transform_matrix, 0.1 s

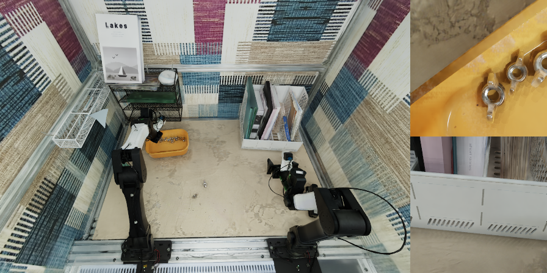R 368 -316 98, 97 -2 -26, -1 -100 4, 89. L 545 336 81, 43 1 -91, -46 -86 -22, 21. Camera -104 64 904, 62 -1 -79, -2 -100 0
right matrix: 0.258 -0.006 0.966 0.368 0.035 -0.999 -0.016 -0.316 0.965 0.038 -0.258 0.098; gripper: 0.089
left matrix: 0.778 -0.462 0.425 0.545 -0.514 -0.858 0.007 0.336 0.361 -0.224 -0.905 0.081; gripper: 0.021

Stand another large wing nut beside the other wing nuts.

right matrix: 0.258 -0.006 0.966 0.368 0.035 -0.999 -0.016 -0.316 0.966 0.038 -0.257 0.098
left matrix: 0.760 -0.471 0.448 0.557 -0.518 -0.855 -0.020 0.335 0.393 -0.217 -0.894 0.079; gripper: 0.022
